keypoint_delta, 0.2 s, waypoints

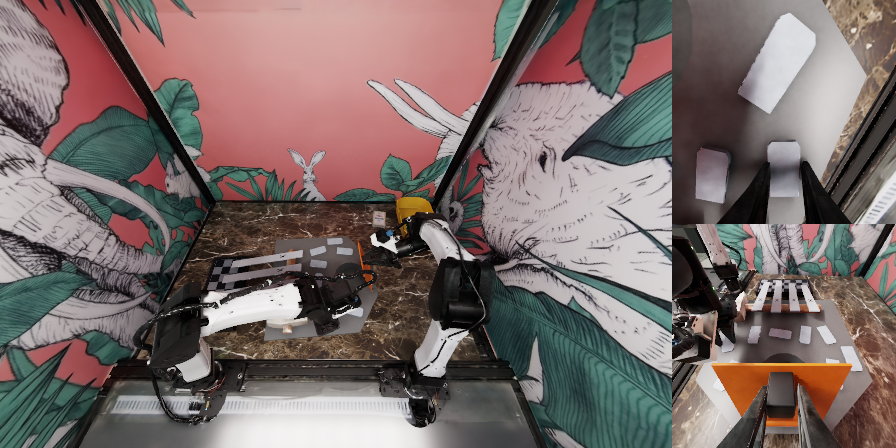R 117 610 356, -89 45 -7, -8 0 100, 24. L -17 724 194, 16 99 6, 34 0 -94, 29. Camera 796, 1 77 64, 100 -1 0

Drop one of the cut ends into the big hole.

R498500500500502511501502484 L499482498491500527510500474
